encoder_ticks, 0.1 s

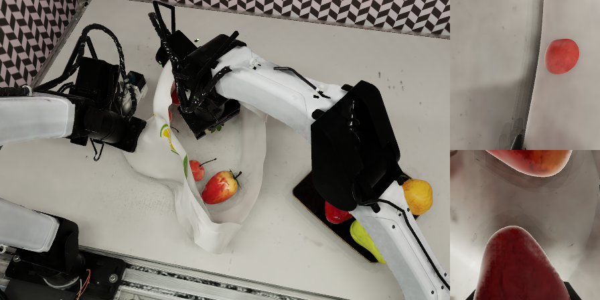R joints 55 141 127 -62 11 8, 330 115 51, 29 6 -95, 68 -71 16, 53. L joints -3 77 30 -13 4 7, 289 274 24, 48 -11 -87, -22 -98 0, 2. Camera -129 -12 690, 53 11 -84, 20 -98 -1
2676,3650,3494,1339,2175,2140,53,2009,2925,2388,1901,2091,2133,2

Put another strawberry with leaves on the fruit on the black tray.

2718,3589,3474,1310,2215,2196,47,2009,2925,2388,1901,2091,2133,0
